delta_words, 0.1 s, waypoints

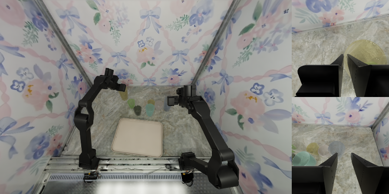R 230 529 411, -2 68 74, 100 -2 4, 28. L -239 611 591, 20 83 52, 96 -6 -27, 6. Camera 795, 0 78 63, 100 0 0

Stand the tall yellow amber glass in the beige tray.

R left 33 down 43 away 16 tipnear 8 ccw 3 tipright 2 close 1 L left 15 up 37 near 50 tipaway 1 close 6
